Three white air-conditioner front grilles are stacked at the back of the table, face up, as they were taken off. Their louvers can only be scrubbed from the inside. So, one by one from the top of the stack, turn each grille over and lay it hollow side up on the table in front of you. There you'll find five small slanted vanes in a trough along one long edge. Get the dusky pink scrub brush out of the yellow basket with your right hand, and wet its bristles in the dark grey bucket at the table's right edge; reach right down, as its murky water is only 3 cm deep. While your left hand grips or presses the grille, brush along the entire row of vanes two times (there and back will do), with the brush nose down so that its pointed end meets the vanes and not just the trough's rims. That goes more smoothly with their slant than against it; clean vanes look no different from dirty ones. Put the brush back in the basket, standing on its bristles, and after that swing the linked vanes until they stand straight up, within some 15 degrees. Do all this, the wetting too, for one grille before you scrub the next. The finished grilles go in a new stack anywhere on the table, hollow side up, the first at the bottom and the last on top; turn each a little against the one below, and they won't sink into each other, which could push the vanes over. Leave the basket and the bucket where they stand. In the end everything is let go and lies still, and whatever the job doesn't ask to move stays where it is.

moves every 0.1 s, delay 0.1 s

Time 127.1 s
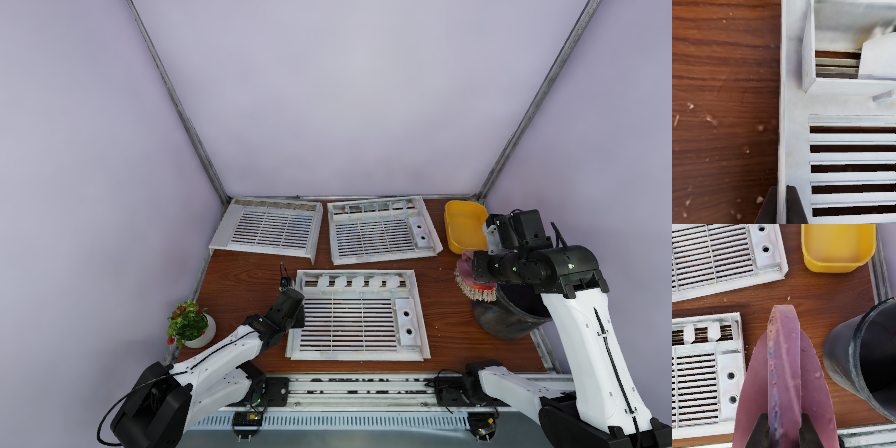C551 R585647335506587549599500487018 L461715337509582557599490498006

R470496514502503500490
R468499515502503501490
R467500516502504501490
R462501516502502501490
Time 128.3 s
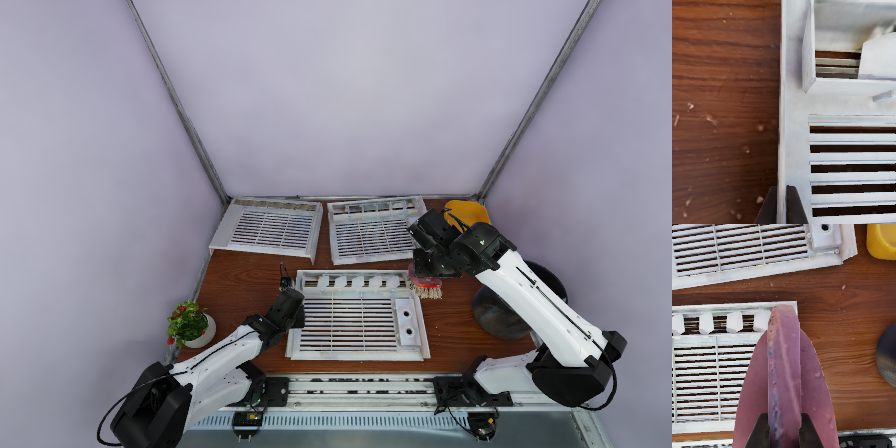C551 R552655339502591541600499496018 L461715337509582557599490498006

R465502518504500503490
R464503518504500502490
R461502517504500503490
R454504518503499503490
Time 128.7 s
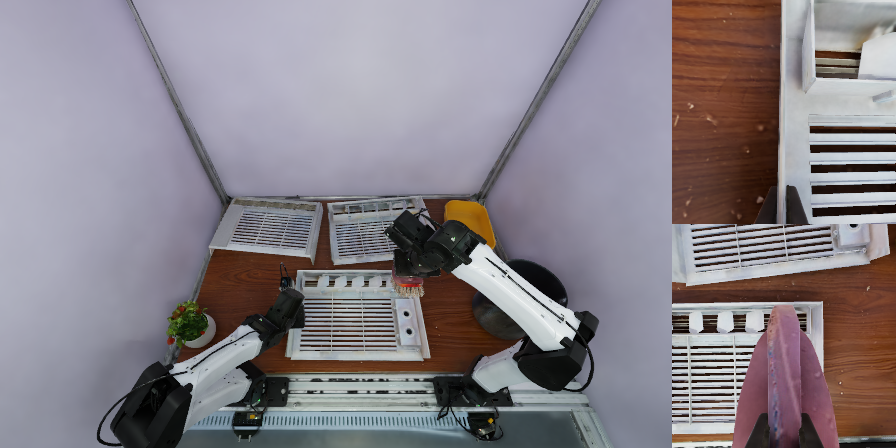C551 R543658342501592540600499499018 L461715337509582557600490498006

R463504516503500503490
R463505516503500502490
R461505515502499503490
R455505515502498503490
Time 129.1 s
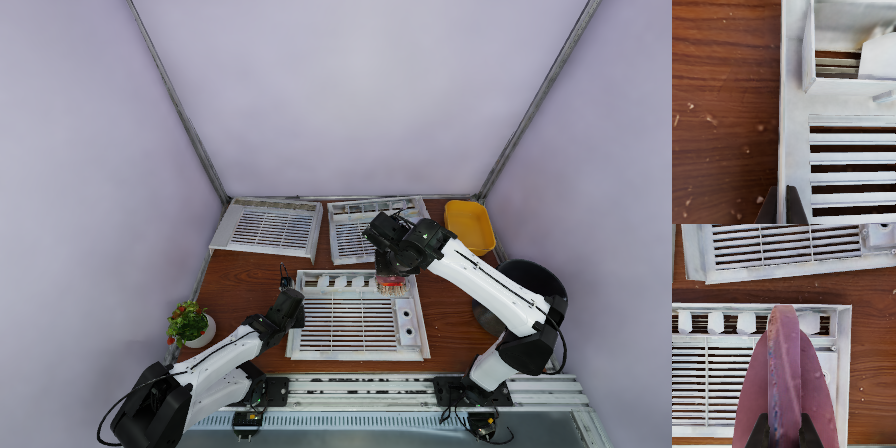C551 R530661344499592538600500502018 L461715337509582557600490498006

R462506514502498503490
R466506512501498502490
R470504510501499503490
R470503510501499503490
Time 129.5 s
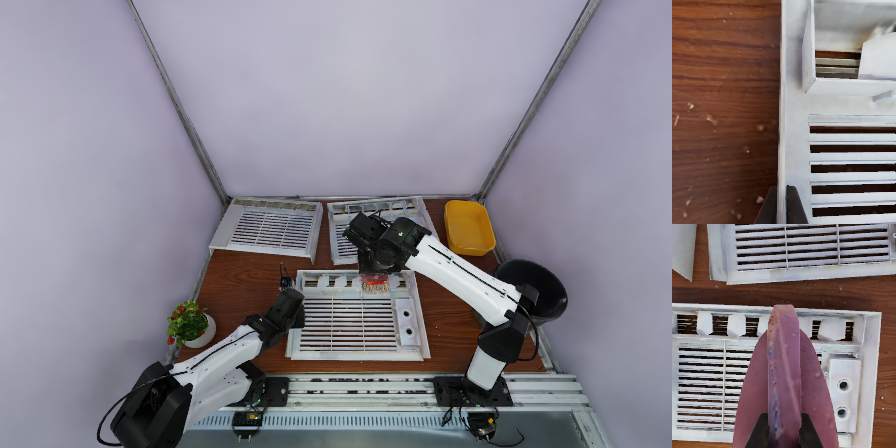C551 R522664347498593538600500505018 L461715337509582557600490498006

R474505507
R477504507
R481503506501499502490
R483503506
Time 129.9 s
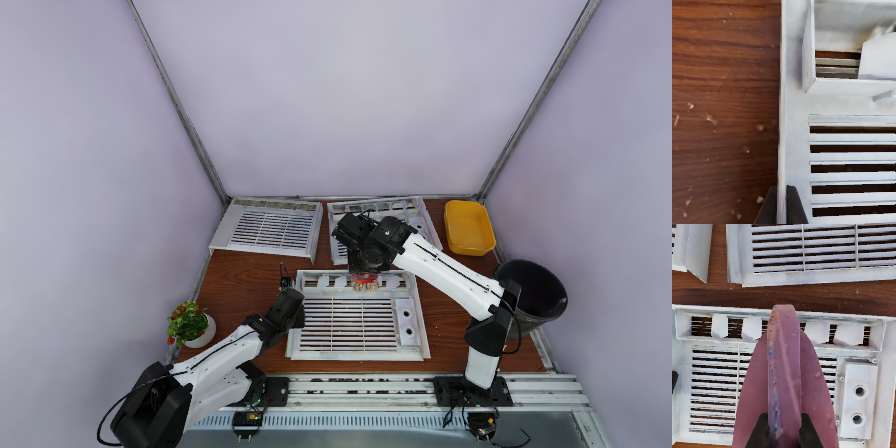C551 R516665348496593537600501506018 L461715337509582557600490498006

R484503506
R482503506
R482503506501499501490
R485503505
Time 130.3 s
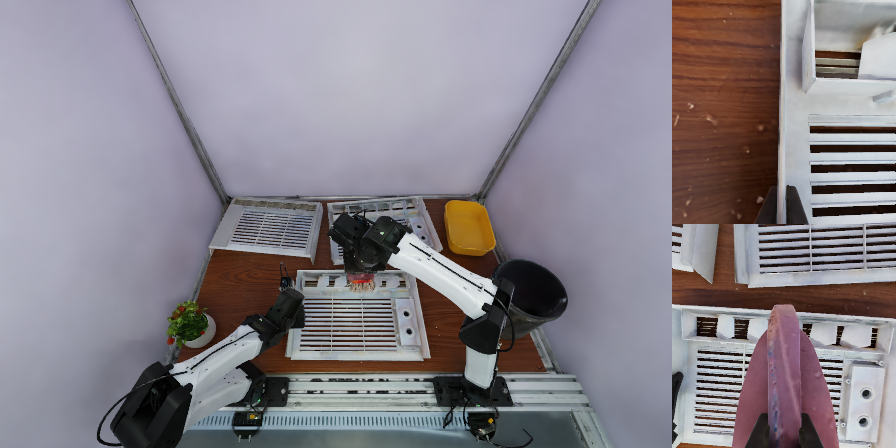C551 R512666348496593537600502507018 L461715337509582557600490498006

R489502505
R492502504
R492501504
R492501504
R493502504
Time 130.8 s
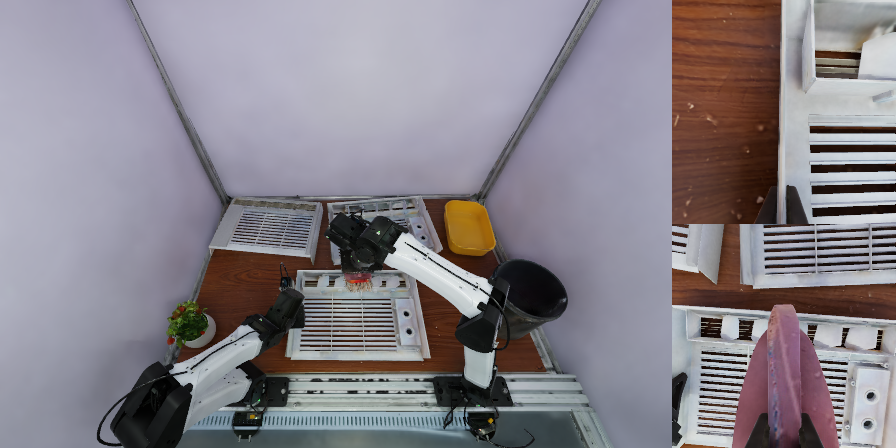C551 R511666349495593537600502507018 L461715337509582557600490498006

R495502503
R497501502
R498499502
R498499501
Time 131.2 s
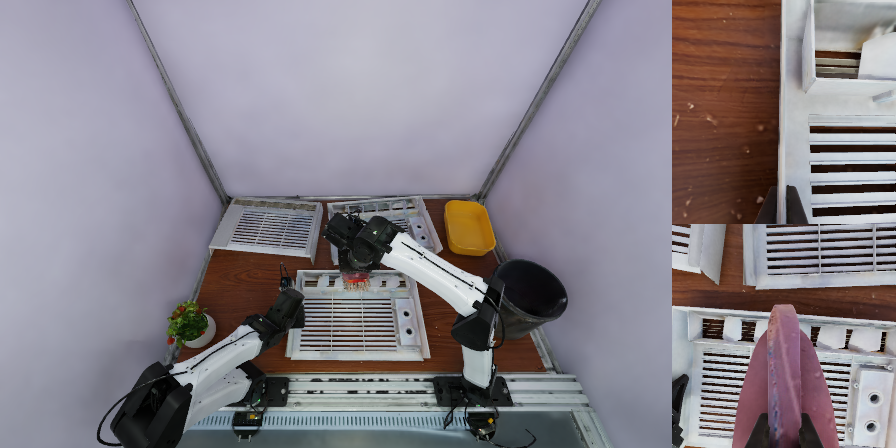C551 R510667350495593537600502507018 L461715337509582557600490498006

hold
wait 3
R487506503500500503490
R473513504499499506490
R462519504499499508490
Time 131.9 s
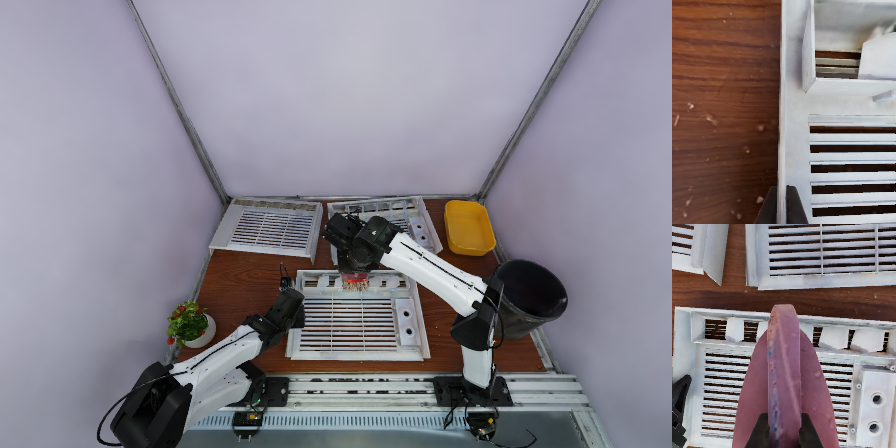C551 R507668350494592538600503507018 L461715337509582557600490498006

R456521503498498509490
R454520503498498511490
R454516504498498512490
R459521504498499511490
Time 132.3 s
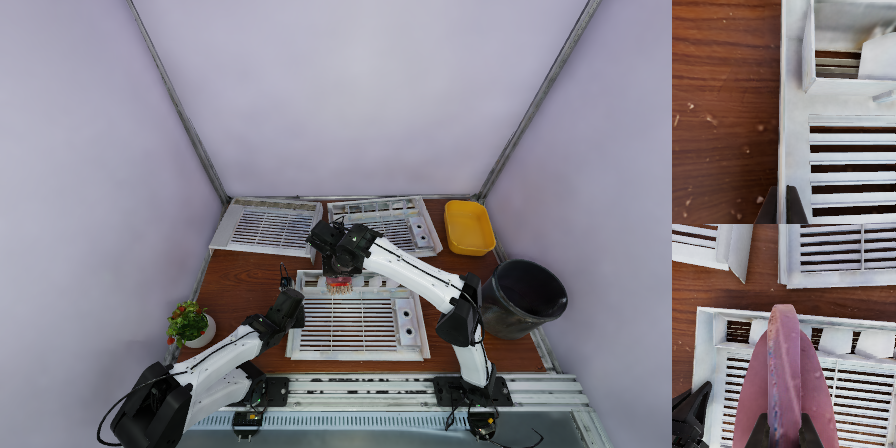C551 R496676351489593536599509509018 L461715337509582557600490498006

R464526503499499510490
R476531501499499508490
R487535500499499505490
R506525500498501501490
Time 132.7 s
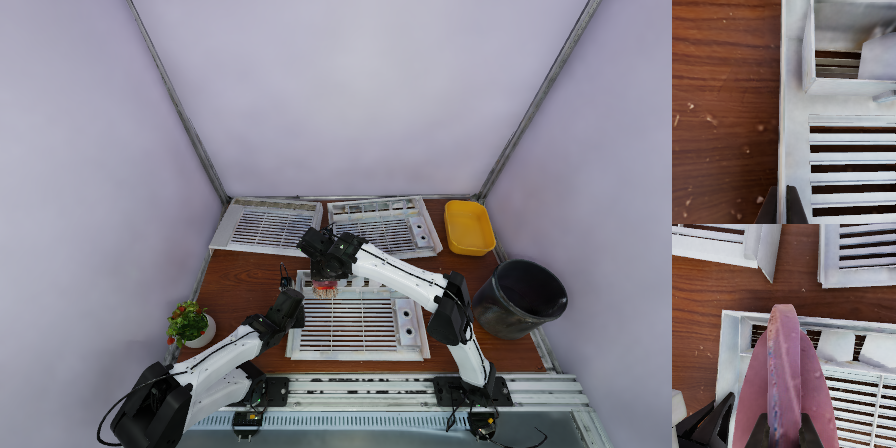C551 R488687352483592534598515509018 L461715337509582557600490498006

R519509500499503499490
R536500499499504496490
R548499497498505494490
R557499498498506492490
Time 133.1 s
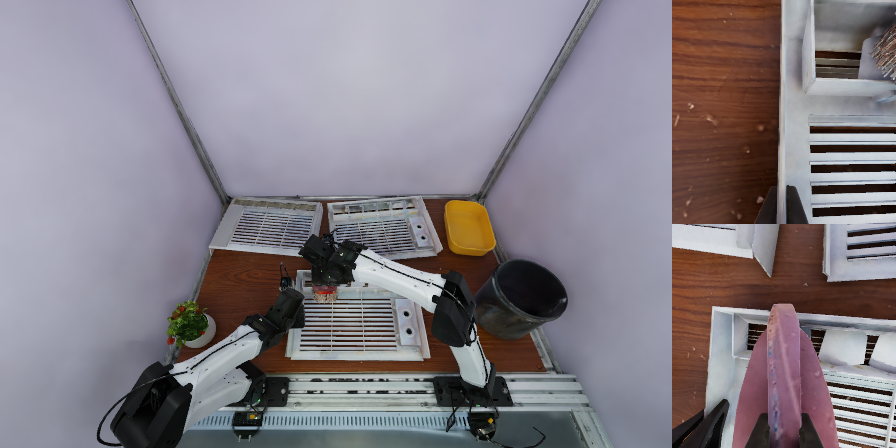C551 R488689351480591536598518509018 L461715337509582557600490498006

R563501499497507490490
R564504499497507489490
R564507498497506488490
R558501497499504492490
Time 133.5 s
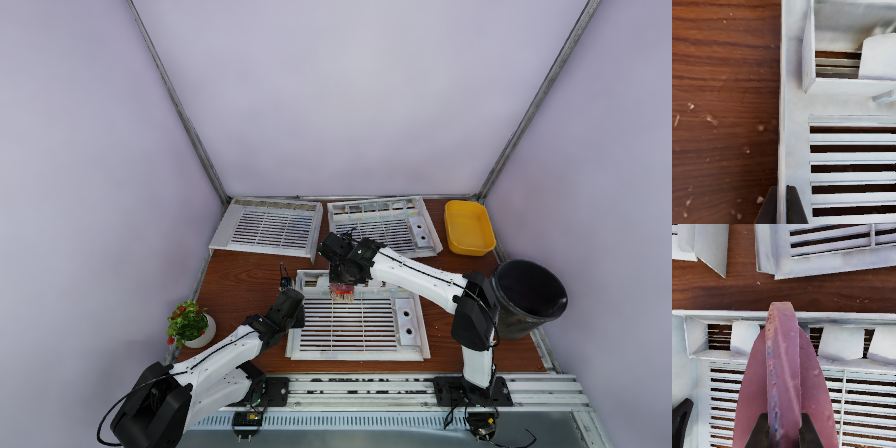C551 R502688351487593535599514502018 L461715337509582557600490498006

R560501497499504491490
R563504497498504490490
R564507496497505489490
R556501496499503492490
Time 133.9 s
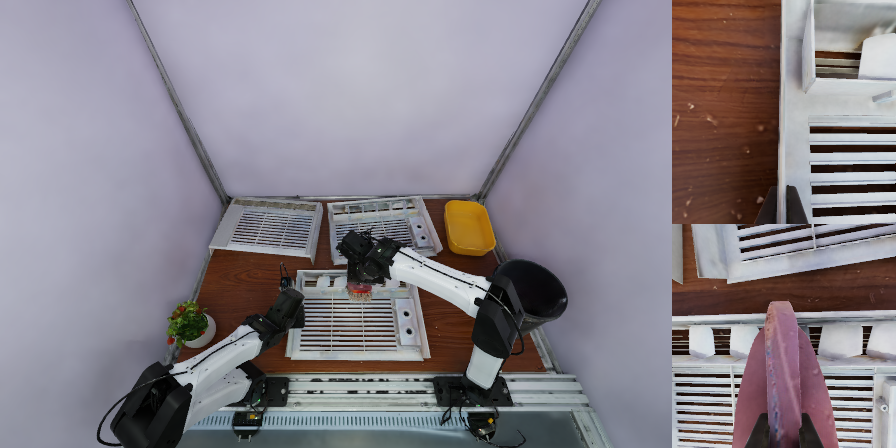C551 R518688352492593535599510497018 L461715337509582557600490498006

R558501495499503492490
R560504494498503491490
R560506493498502491490
R553502494499500493490
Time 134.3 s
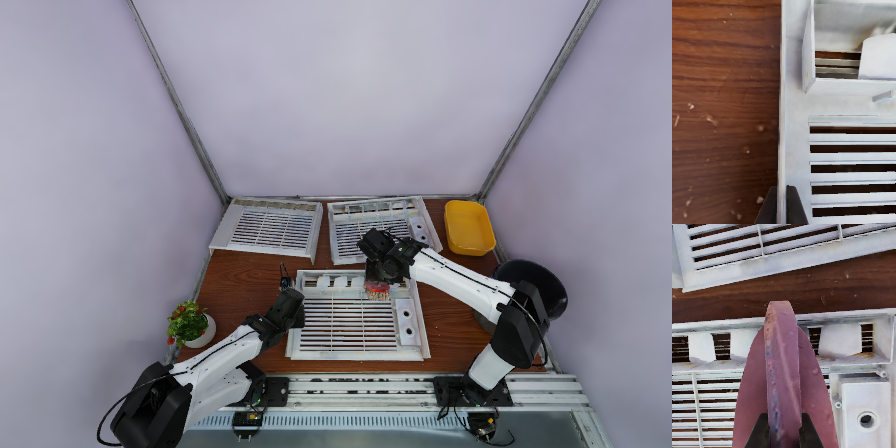C551 R532688351497594535600506492018 L461715337509582557600490498006

R553501494499500494490
R548505494498500493490
R541506493497499494490
R530500493499498496490
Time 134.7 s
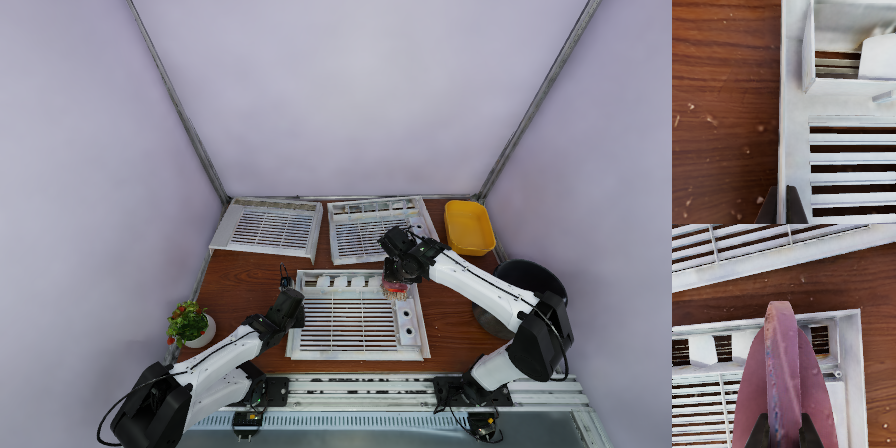C551 R544688351500594535600503491018 L461715337509582557600490498006

R526495494500498498490
R520482494499498498490
R514469493499498498490
R491459494
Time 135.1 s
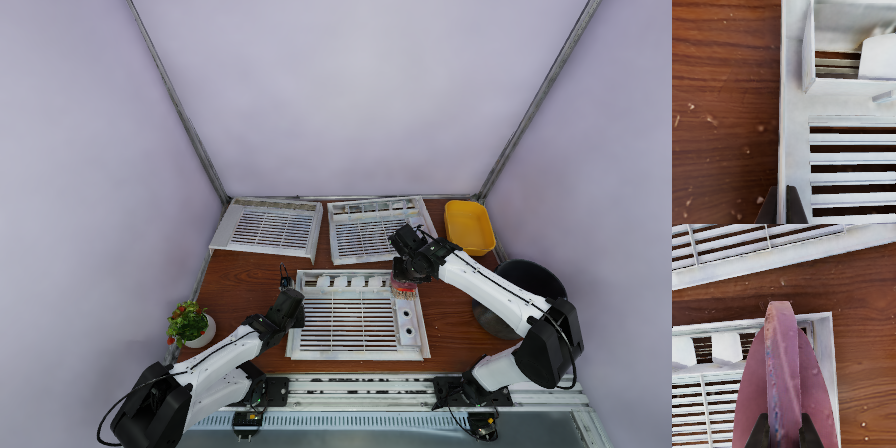C551 R549685351502594534600501491018 L461715337509582557600490498006

R472454495
R463469493498497499490
R463487489496497497490
R470496488496499496490
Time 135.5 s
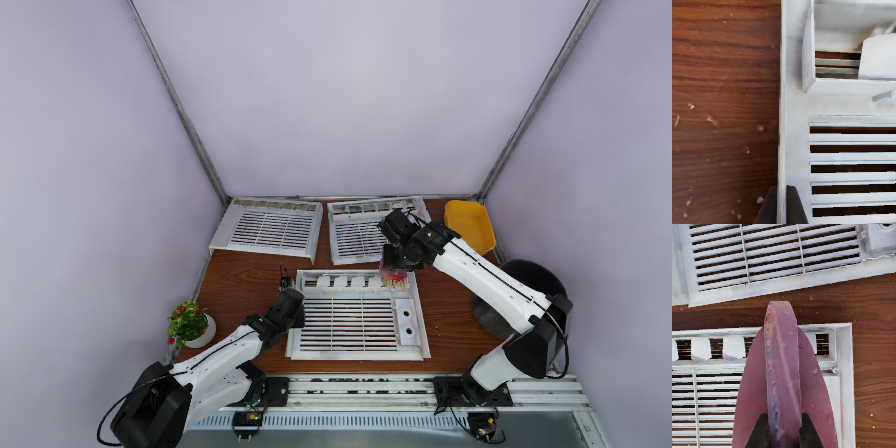C551 R536671352496592538600505497018 L461715337509582557600490498006

R485498491497500496490
R482495494499500497490
R478494495500499498490
R470493496501497498490
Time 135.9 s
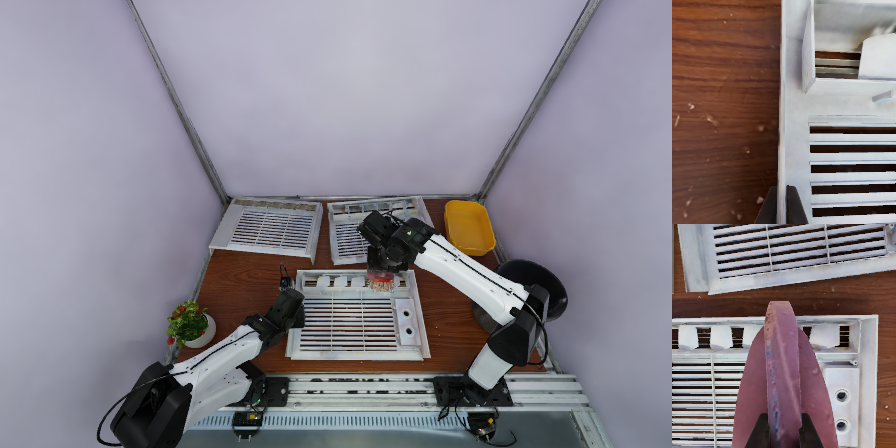C551 R526669351497593537600504499018 L461715337509582557600490498006

R476496495501497498490
R483497496
R489497497501500497490
R489496498501499498490
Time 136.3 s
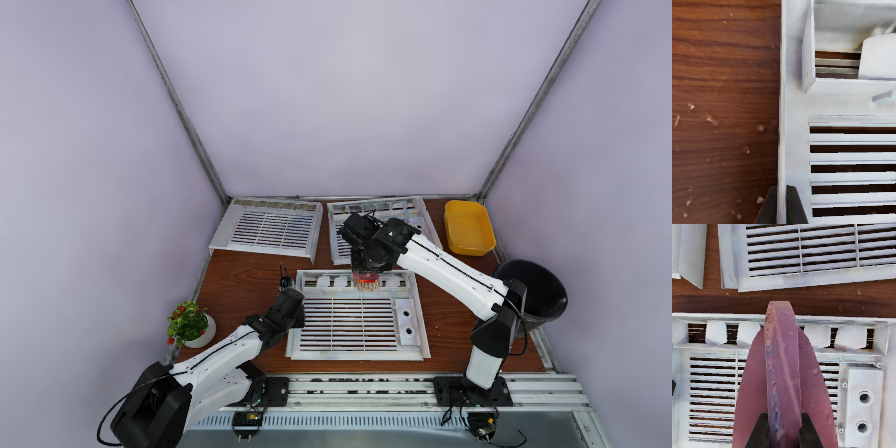C551 R516668350495592538600504503018 L461715337509582557600490498006

R491498498
R493498498
R495499499500500497490
R496500498
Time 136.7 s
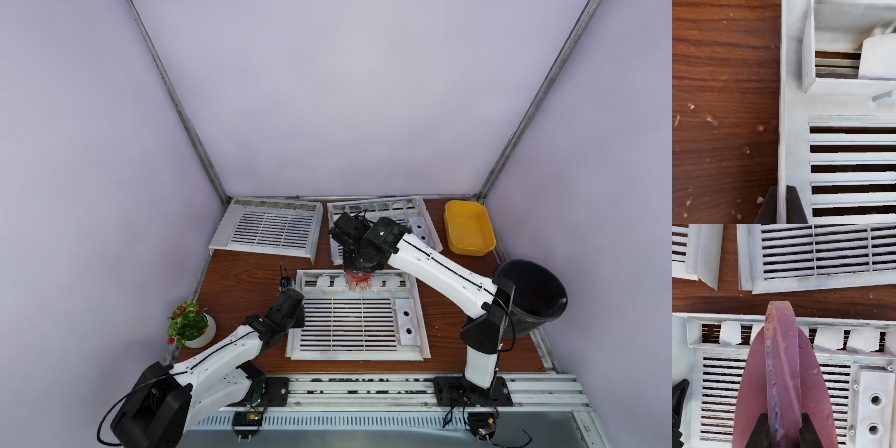C551 R511667350494592539600505505018 L461715337509582557600490498006

R498500498500499497490
R498499498
R498499498
hold
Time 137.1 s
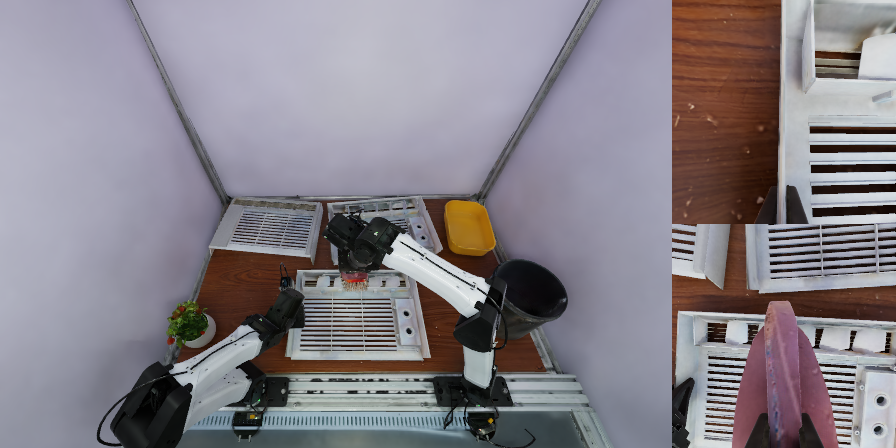C551 R509667350494592539600505506018 L461715337509582557600490498006

R502501499
R505501499
R505501500
R505500500
